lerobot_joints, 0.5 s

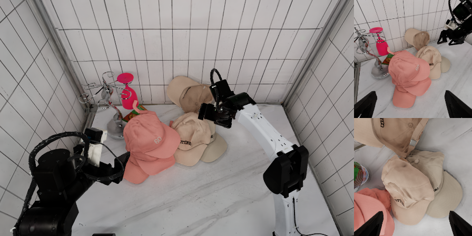R joints 24 123 123 -61 1 37, 476 -88 204, 44 20 -88, -15 -94 -29, 91. L joints 0 41 71 -53 20 8, 215 246 384, 86 -35 -38, -38 -93 0, 91. Camera -96 61 903, 64 0 -77, -1 -100 0
{"right_j1.pos": 23.8, "right_j2.pos": 122.6, "right_j3.pos": 123.3, "right_j4.pos": -61.4, "right_j5.pos": 0.5, "right_j6.pos": 36.9, "right_grip.pos": 98, "left_j1.pos": -0.1, "left_j2.pos": 40.7, "left_j3.pos": 70.9, "left_j4.pos": -53.5, "left_j5.pos": 19.9, "left_j6.pos": 8.0, "left_grip.pos": 99}

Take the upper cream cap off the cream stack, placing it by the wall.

{"right_j1.pos": 23.8, "right_j2.pos": 120.0, "right_j3.pos": 126.8, "right_j4.pos": -67.5, "right_j5.pos": 0.6, "right_j6.pos": 37.0, "right_grip.pos": 99, "left_j1.pos": -0.1, "left_j2.pos": 40.7, "left_j3.pos": 70.9, "left_j4.pos": -53.5, "left_j5.pos": 19.9, "left_j6.pos": 8.0, "left_grip.pos": 98}
